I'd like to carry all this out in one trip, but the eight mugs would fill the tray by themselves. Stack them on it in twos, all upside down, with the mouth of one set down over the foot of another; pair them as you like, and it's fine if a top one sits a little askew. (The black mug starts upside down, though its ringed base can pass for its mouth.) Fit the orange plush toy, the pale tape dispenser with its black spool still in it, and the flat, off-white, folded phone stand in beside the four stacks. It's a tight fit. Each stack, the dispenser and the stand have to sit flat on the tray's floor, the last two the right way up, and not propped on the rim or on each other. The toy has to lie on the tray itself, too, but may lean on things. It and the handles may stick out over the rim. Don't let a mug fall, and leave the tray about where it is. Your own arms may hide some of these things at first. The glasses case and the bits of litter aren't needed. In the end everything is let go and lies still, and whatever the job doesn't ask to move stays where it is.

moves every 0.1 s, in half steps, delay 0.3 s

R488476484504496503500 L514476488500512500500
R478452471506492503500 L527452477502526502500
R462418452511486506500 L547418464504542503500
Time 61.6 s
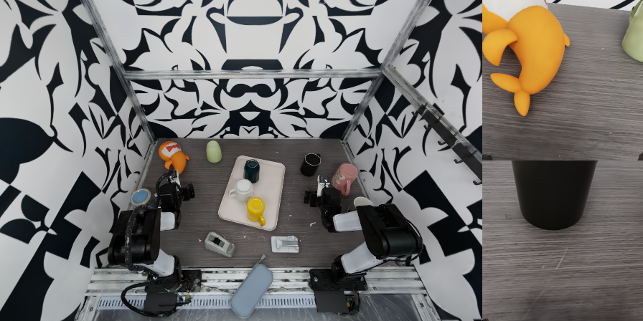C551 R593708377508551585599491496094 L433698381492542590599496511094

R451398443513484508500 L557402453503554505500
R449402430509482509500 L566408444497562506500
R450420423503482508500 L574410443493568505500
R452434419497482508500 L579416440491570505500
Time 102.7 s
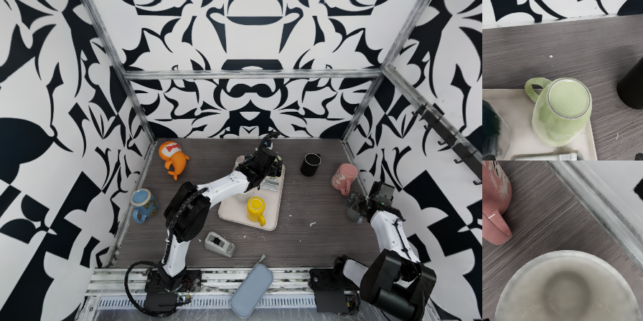C551 R631694349534582547580501440093 L534672395539555574592477468090

R504520501 L441482429417514430500
R501512496 L441476427417514428500
R499514494 L442470425417514428500
R497516492 L444466424417514426500
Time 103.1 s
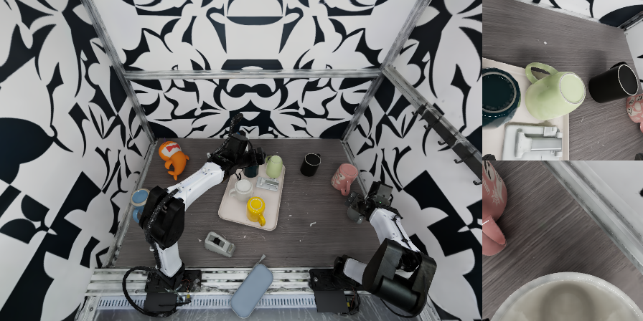C551 R633697351534581547580501439093 L518663394557557559578440483090

R497516490 L446460424417516424500
R497514492 L451460429423516427500
R499508494 L457460434429516432500
L472468442439516443500
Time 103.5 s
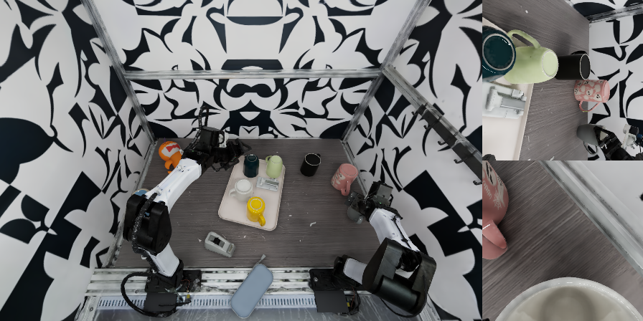C551 R633698351535581548580501440093 L505655389576548543551414506090

L480470451452516453500
L495482463466514467500
L502492472477512479500
L505500478484510488500
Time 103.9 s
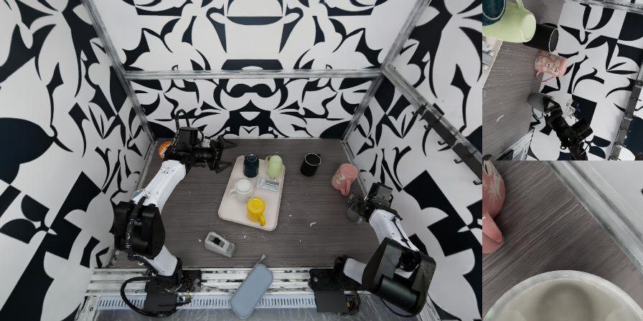C551 R633699350534581547580501440093 L496648384589533531524408531090

L502504482487510492500
L502508484487508494500
L500508486489508494500
L500510488488506496500
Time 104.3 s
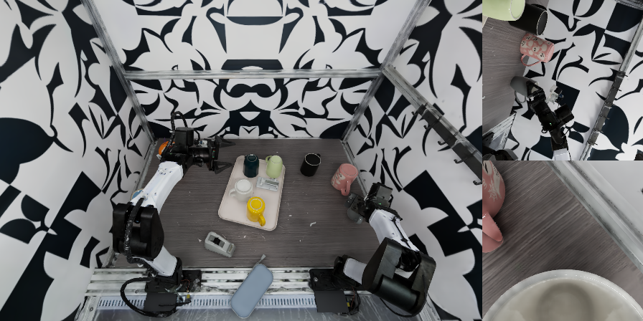C551 R633699350534581547580501441093 L495646381592527527516408536090

L499512492490504499500
L501512496492502499500
L500512500
L500510502
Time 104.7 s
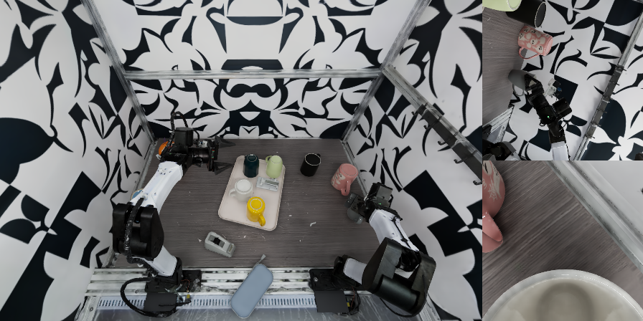C551 R633699350534581547580501441093 L495645380594525524515409538090

L500510502
L499508504
L499506504
L499504504
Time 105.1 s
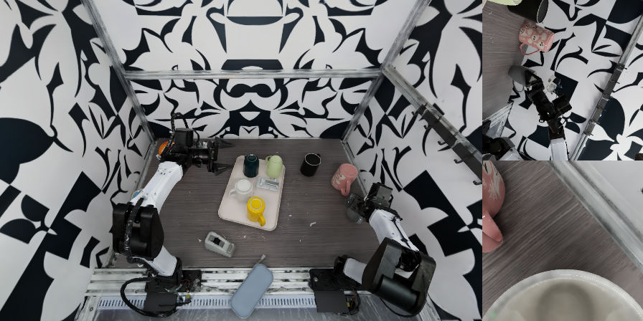C551 R633699350534581547580501441093 L495646379594525522515409540090

L499504504
L499504504
hold
hold
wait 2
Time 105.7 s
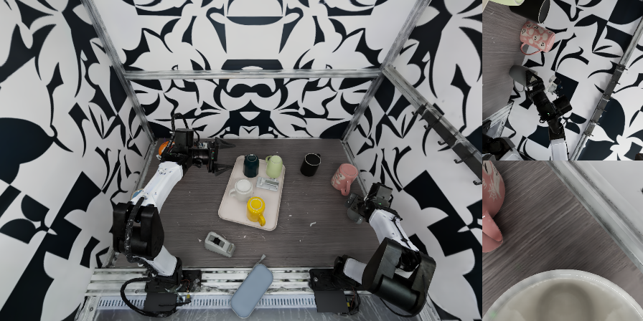C551 R633699350534581547580501441093 L495646379594526522515410541090

R500500500498500500460
R500500500498500500460
R500500500500500500460
R498500500500500500460
R498500502500500500460
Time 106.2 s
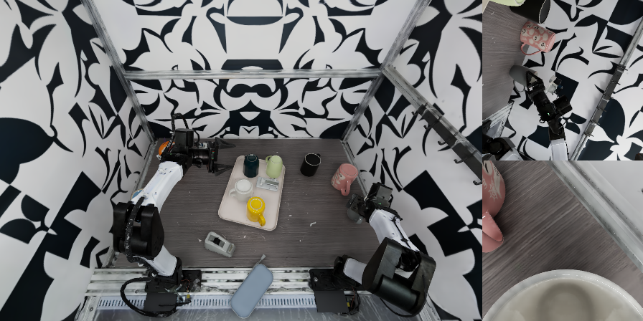C551 R633699350534581547580501441079 L495647379594526522515410541090

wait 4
R505460505502500498490
R509420511507500495490
R491382519510498501490
R477346533520496505490
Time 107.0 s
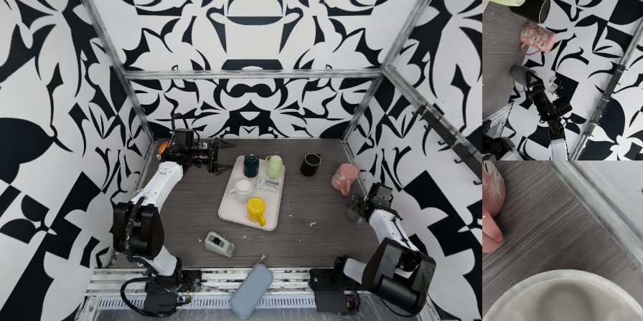C551 R633699350534582547580501441079 L495647379594526522515410541090

R434358552532494520490
R393392562537490537490
R360428562537486553490
R352436561536488561490
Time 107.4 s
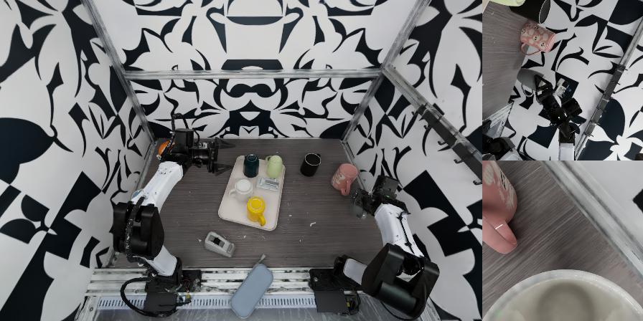C551 R632686352532582547581503441079 L495647379594526522515410541090

R352422565542490562490
R351406573546492563490
R351396575552494564490
R352390579556494564490
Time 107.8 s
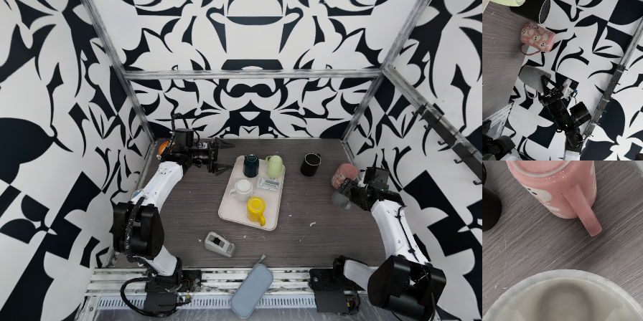C551 R611681359508582557581528448079 L495647379594526522515410541090

R353386575558496564490
R351392569558494566490
R349392560556494566490
R347386558557494568490
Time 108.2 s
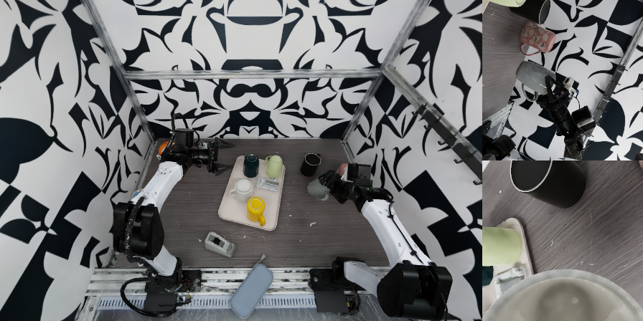C551 R591676366485575565573553456079 L495647379594526522515410541090

R347378556559496569490
R349376554559498569490
R354372551559500571490
R358362547561502573490
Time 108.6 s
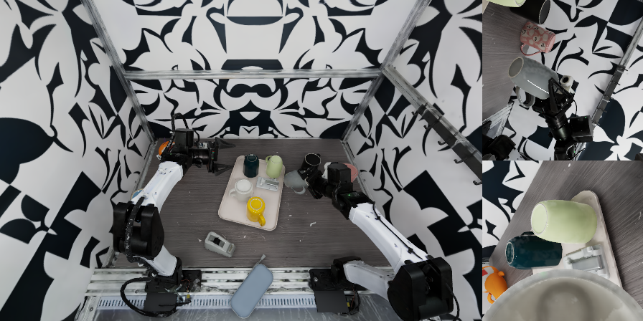C551 R567671371463558573556576468079 L495647379594526522515410541090

R373354543561504571490
R386350537561504569490
R415350531556506562490
R438352528553506558490
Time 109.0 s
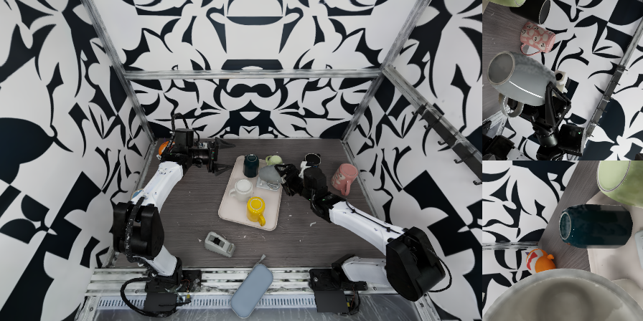C551 R538669375446535576534592482079 L495647379594526522515410541090

R469352522546508547490
R487354518543508540490
R496360514538506533490
R499374510534504529490
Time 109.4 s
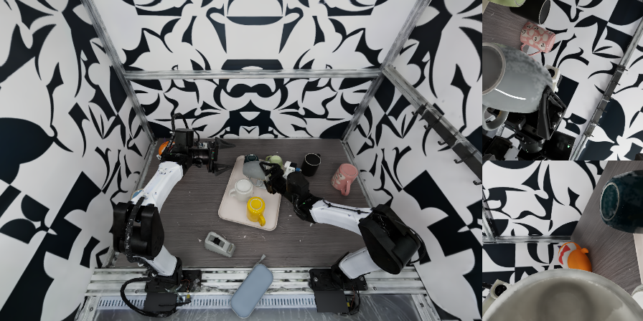C551 R524668378441519578519598491079 L495647379594526522515410541090

R497384508531504526490
R497390506531502524490
R497398504529502522490
R498418500524500517490
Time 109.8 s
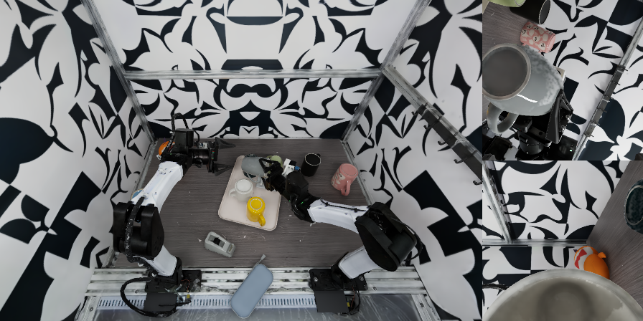C551 R523663380441510580512599496079 L495647379594526522515410541090

R501442496516500512490
R503462494511500510490
R503474494507500505490
R503486496
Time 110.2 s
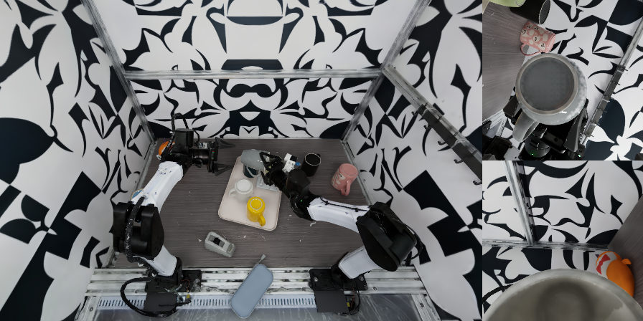C551 R522654381442499581505600505079 L495647379594526522515410541090

hold
R500506500
R500508500
R500508500
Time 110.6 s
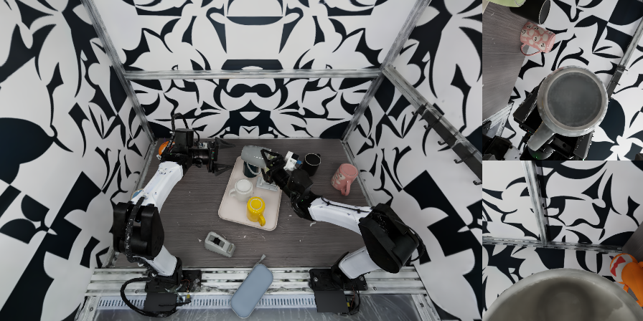C551 R522649380442493581502600509079 L495647379594526522515410541090

R500508500
R500508500
R498508500
R500508500
R500508500
R500508500
R500508500
R500508500
R500506500
R500506500
R500504500
hold
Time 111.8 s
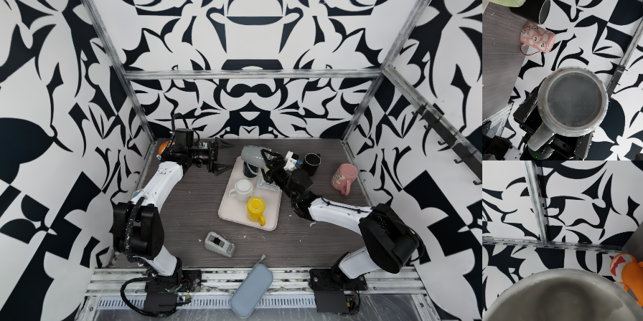C551 R522649380442494581502600509079 L495647379594526522515410541090

hold
L525498505
L549498509
L569502513500502500500
L575502514
L552498515
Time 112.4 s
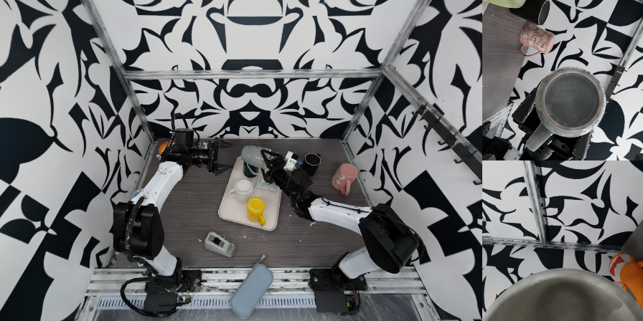C551 R522649380442494581502600509079 L496647380594526523515410541090

L542498516
L539496513
L541498512
L539500509
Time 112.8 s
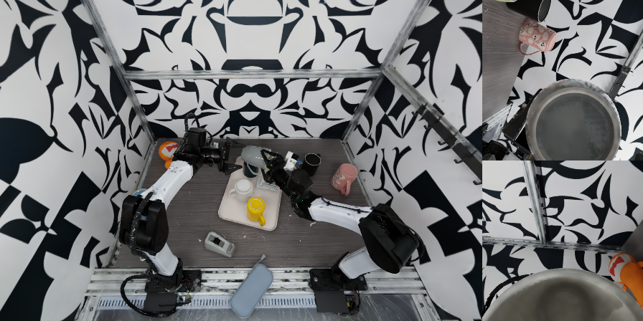C551 R522649380442494581502600509079 L506649381594526521516410542090

L527498508
L523496507
L522496505
L525496505
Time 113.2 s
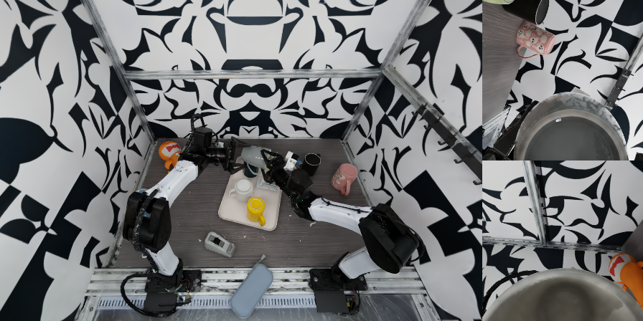C551 R522649380442494581502600509079 L510650383594526521516410542090

L528498504
L528498504
L522498503
L516496500
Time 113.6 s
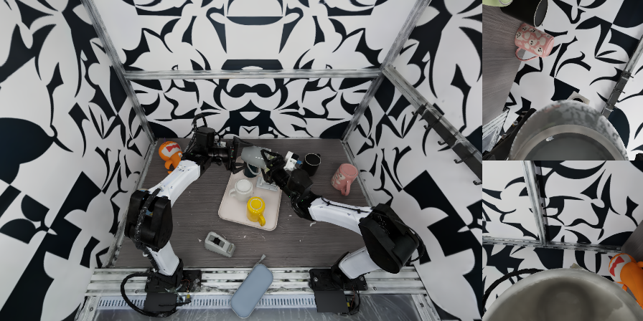C551 R522649380442494581502600509079 L512650384594526522515410541090

L512494500
L510494499
L510494499
L510494497
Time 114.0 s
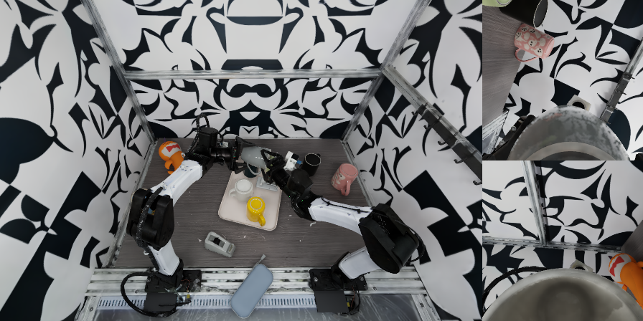C551 R522649380442494581502600509079 L514650384594526522515410542090

L510494499
L506498499
hold
hold
hold
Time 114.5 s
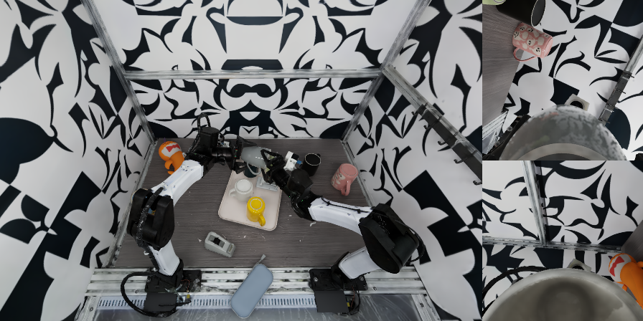C551 R522649380442494581502600509080 L516650384594526522515410541090

L500502500498500498460
L500502500498500498460
R498504500 L500500500500500498460
R498504500 L498500500500500498460
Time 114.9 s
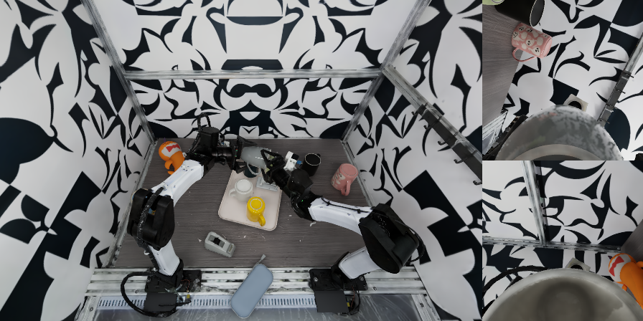C551 R523649380442494582502600509080 L516650384594526522515410541083

R498504500 L498500500500500500460
R498504500
R498504500
R498504500
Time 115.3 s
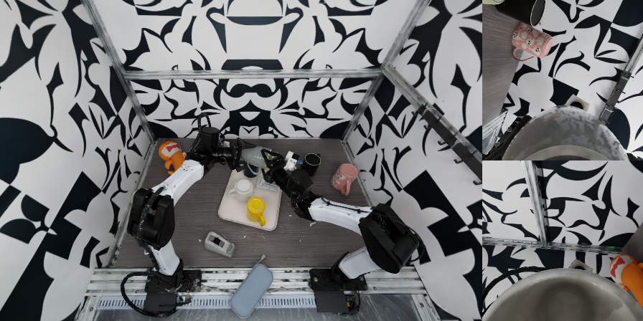C551 R523649381443493582502600510080 L516650384594526522515410541075

hold
hold
R498504500
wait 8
R498502500498500500515
R498502500498500500515
R498502500500500500514
L500496500
R502502502 L500494500
R502504502 L502494500
